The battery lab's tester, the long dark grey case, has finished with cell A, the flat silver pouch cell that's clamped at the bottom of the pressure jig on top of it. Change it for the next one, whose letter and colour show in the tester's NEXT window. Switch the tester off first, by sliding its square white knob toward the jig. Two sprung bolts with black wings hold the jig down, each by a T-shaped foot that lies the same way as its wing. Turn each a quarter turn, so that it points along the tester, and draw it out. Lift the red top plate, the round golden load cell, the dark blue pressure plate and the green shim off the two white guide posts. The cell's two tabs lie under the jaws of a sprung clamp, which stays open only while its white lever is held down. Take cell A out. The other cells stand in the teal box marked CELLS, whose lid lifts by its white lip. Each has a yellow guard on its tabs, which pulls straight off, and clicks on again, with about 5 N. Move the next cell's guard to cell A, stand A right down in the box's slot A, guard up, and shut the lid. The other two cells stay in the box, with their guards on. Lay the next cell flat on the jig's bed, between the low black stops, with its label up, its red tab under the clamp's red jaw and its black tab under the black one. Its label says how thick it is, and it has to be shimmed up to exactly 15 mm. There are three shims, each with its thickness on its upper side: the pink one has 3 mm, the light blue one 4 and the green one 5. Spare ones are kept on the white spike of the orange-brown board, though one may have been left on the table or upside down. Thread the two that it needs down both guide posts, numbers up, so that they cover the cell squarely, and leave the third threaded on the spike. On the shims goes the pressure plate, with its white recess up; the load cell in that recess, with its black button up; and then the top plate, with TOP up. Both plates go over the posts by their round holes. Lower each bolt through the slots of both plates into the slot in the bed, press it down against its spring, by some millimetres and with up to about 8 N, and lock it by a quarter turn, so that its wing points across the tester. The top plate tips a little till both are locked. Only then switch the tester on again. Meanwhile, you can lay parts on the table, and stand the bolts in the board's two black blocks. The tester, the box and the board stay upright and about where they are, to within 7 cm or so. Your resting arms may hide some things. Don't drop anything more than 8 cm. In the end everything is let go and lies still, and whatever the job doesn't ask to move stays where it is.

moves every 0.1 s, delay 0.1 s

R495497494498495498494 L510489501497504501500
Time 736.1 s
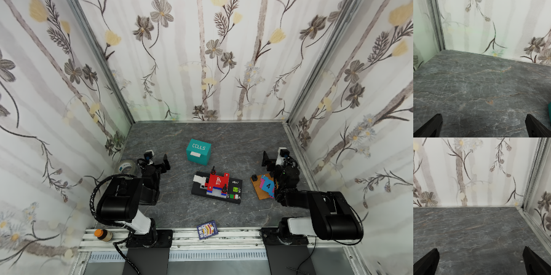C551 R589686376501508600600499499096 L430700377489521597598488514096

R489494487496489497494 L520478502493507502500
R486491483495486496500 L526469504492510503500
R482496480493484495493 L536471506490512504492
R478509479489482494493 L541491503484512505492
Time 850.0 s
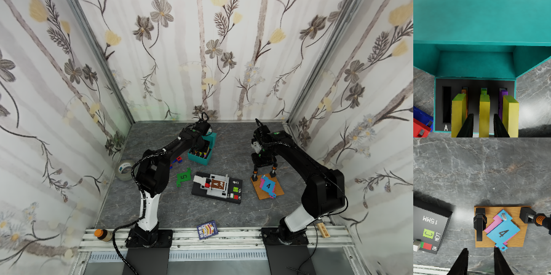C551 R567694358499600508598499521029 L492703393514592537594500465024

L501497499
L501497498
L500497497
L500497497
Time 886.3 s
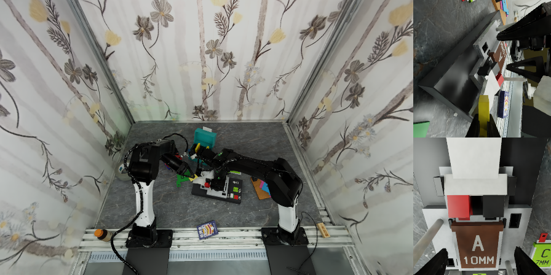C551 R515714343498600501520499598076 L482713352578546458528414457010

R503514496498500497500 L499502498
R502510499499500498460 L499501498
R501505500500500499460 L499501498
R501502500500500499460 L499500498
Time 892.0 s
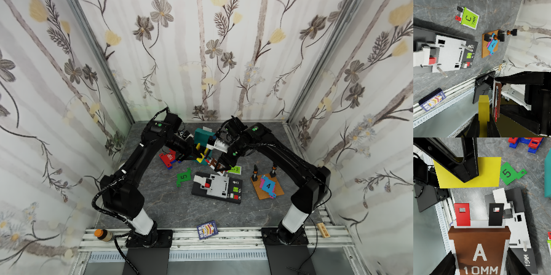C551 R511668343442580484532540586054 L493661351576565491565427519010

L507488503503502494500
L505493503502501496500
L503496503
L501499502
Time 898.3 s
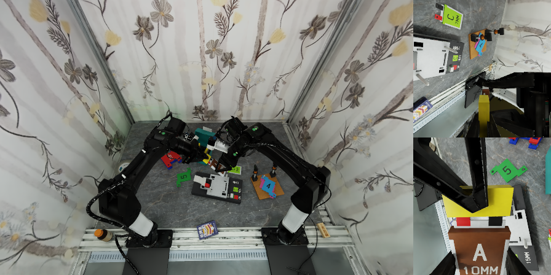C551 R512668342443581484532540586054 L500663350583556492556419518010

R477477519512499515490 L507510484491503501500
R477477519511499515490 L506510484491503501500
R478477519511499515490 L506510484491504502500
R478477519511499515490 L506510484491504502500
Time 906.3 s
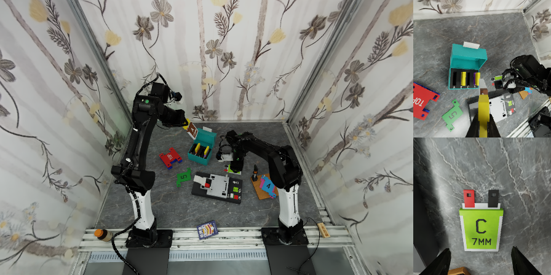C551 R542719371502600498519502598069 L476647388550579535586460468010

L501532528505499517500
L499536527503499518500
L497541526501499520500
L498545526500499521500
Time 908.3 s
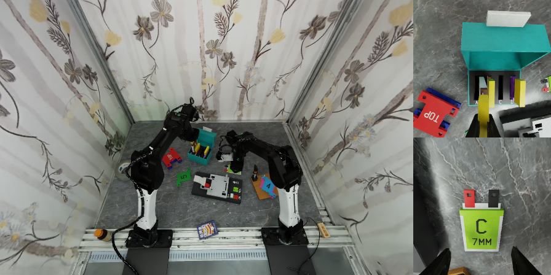C551 R542719371502600498519502598069 L480685397520593530593492463010

L492489508508499506500
L492489508507499506500
L492489508507499506500
L493490507506499505500
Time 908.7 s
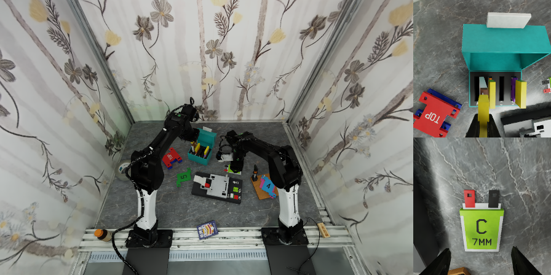C551 R542719371502600498519502598069 L480685397519593532593494463010

L495492506505499504500
L497494504504499503500
L498497503
L499498502
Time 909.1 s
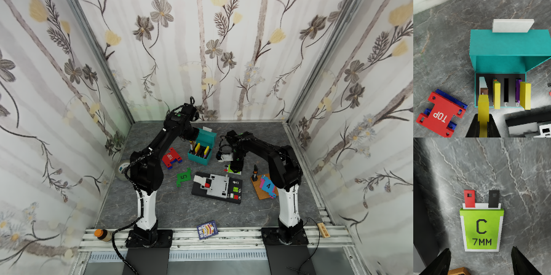C551 R542719371502600498519502598069 L479683398515592536593499463010

hold
hold
hold
R499507502 L500501501495501500500
R498513503501500501500 L500501502492502502500
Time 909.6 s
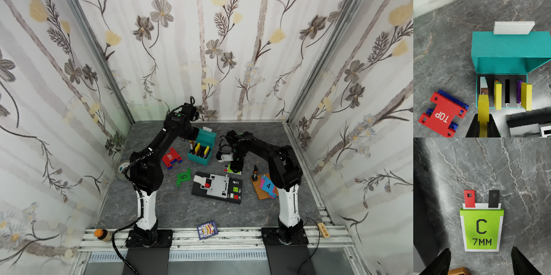C551 R542719371502600498519502598069 L479682398515592537593500464010

R497517503 L500504502489502503500
R497515503 L497519498486502504500
R498514503 L495532491484501504500
R498515502501500501500 L494532489486501503500
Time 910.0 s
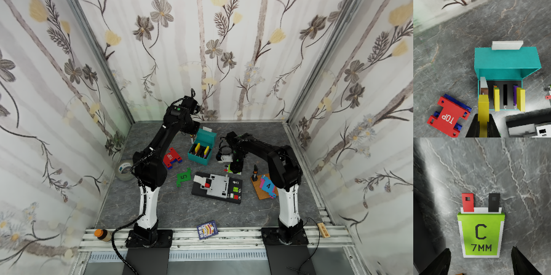C551 R542722372501600499519501598069 L480675402515591538592501462010

R499516500 L496526491489500502500
R500516500 L497522495491500501500
R499514501 L497522495492500501500
R499515501 L498520497493500501500
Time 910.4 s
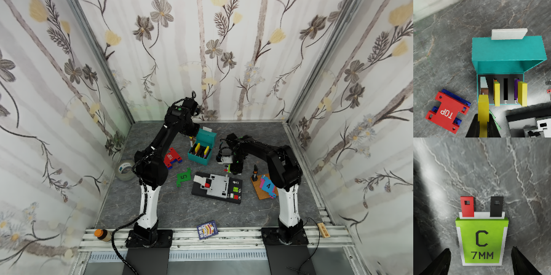C551 R542725371501600499519500598069 L480679400513594533592500461010

R499513501 L499514498495500500500
R499510501 L498509498497499500500
R499508501 L498504499
R499508500 L499501499
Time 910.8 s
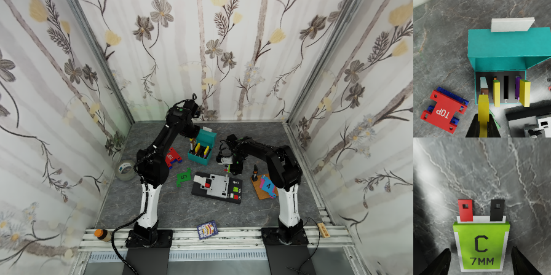C551 R542726371500600500519500598069 L479683399513595528592499461010

R500508500
R500508500
R500507500499499499494
R500504500499500499494
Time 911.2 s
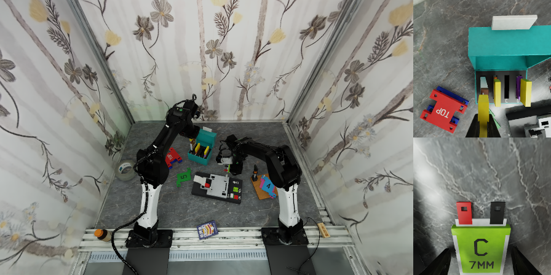C551 R542727371500600500519500598068 L479683399513595527592499461010

R500501500500500500488
R500500500500500500488 L500498500
R500500500500500500488 L500498501
R500500500500500500488 L500497501
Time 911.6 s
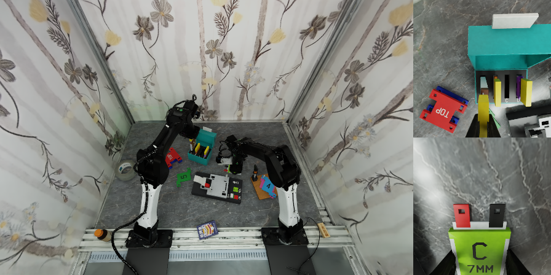C551 R542728371500600500519500598054 L479684399513595527592499461010

R500500500500500500494 L501496501
R500500500500500500494 L501496501
R500500500500500500494 L500496501
R500500500500500500504 L500496501
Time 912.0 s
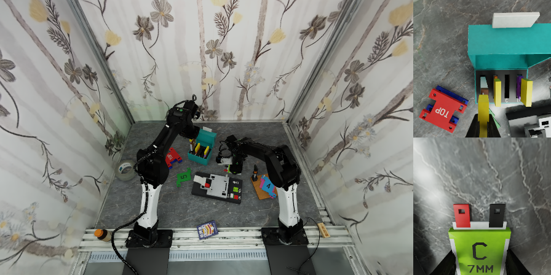C551 R542728371500600500519500598054 L479684399513595527592499461010

L500497501
L500497501
L500497501
L500497500
L500497500
L500497500
L499497500
L500497500
L500497500
L500497500
L499497500
L499497500
L500498500
L500498500
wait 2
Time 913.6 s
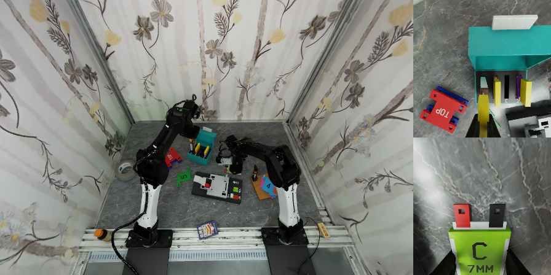C551 R542728371500600500519500598054 L479683399513595528592499461010

hold
L500501500
L500502500
L500504500
L500505499499499499500
L499509498
L500513498
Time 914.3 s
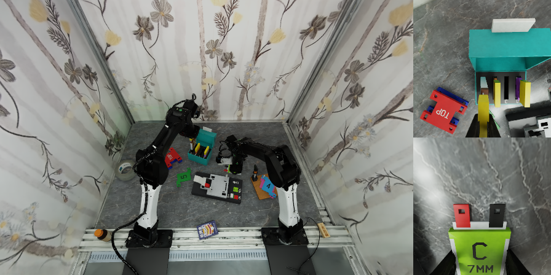C551 R542728371500600500519500598054 L479682399514595529592499462010

L500514498
L500514499
L501513500
L500512499
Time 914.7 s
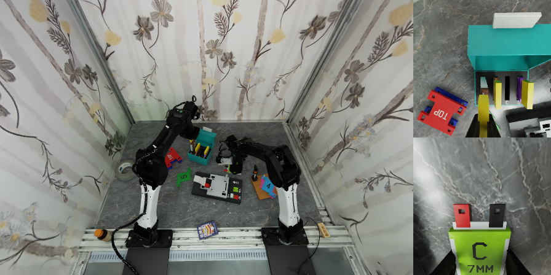C551 R542728371500600500519500598054 L479686399513595528592498462010

L500509500
L500507499
L500505499
L500506499
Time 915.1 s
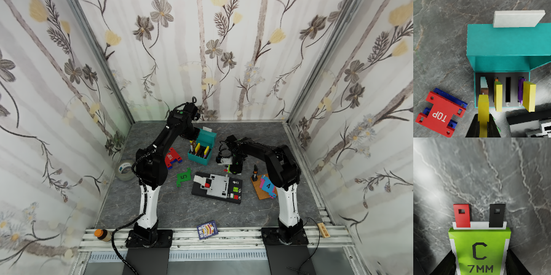C551 R542728371500600500519500598054 L479686399513595528592498462010

L500506498
L500506498
L500506498
L500504498
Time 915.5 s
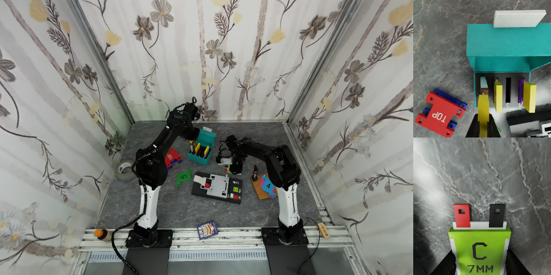C551 R542728371500600500519500598054 L479687399513595528593498462010

L500503499
L500503499
L500503499
L500503499
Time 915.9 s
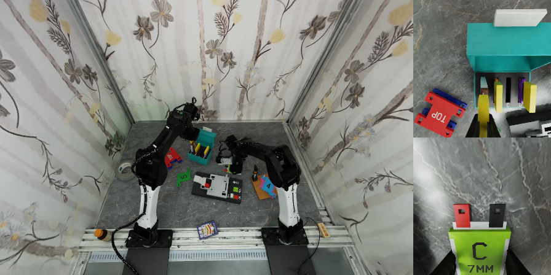C551 R542728371500600500519500598054 L479687399514595528593498462010

L500503499
L500503499
L500503499
L500503499
L500503499
L500503499
L500508498
L500514498
L500519497
L500524497
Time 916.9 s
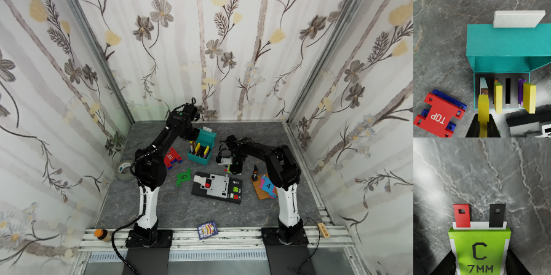C551 R542728371500600500519500598054 L479687399515594531592497462010

L499530498499501501500
L498536497499500501500
L497536495497500501500
L497541496496500502500
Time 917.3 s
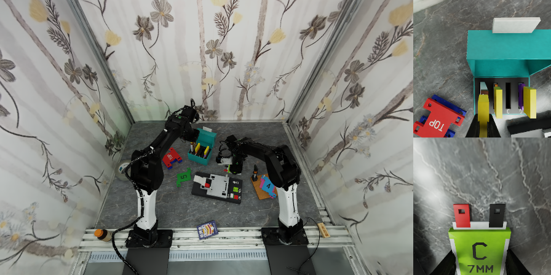C551 R542728371500600500519500598054 L479688399518591538592498462010

L498544498496500502500
L499547499496500502500
L499548500495500502500
L500550501493500503500
